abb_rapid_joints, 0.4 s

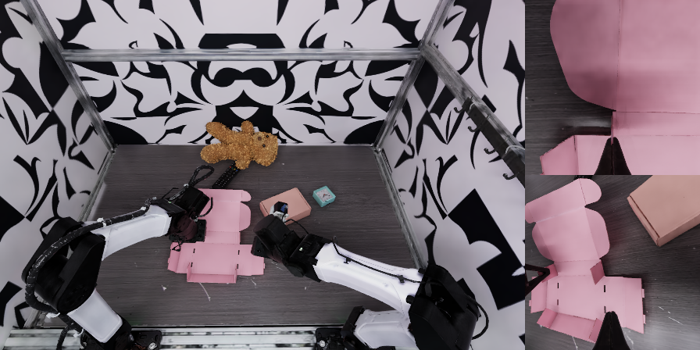R joints 51 73 44 -21 13 55, 242 -64 133, 56 34 -76, -2 -91 -42, 0. L joints -32 96 56 -34 -9 -27, 302 153 50, 29 1 -96, -4 -100 -2, 1. Camera -120 -52 878, 63 -2 -78, -1 -100 1
T_ROB_R: MoveAbsJ [51.2,73.2,43.8,-20.8,12.9,55.3], vmax, fine, tool0;
T_ROB_R: g_MoveTo 0.0;
T_ROB_L: MoveAbsJ [-31.7,95.8,56.5,-34.3,-9.0,-27.2], vmax, fine, tool0;
T_ROB_L: g_MoveTo 0.8;

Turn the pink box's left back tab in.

T_ROB_R: MoveAbsJ [50.8,74.4,44.8,-16.7,10.8,56.7], vmax, fine, tool0;
T_ROB_L: MoveAbsJ [-37.8,87.4,40.3,-14.5,-20.8,-31.1], vmax, fine, tool0;
T_ROB_L: g_MoveTo 0.0;
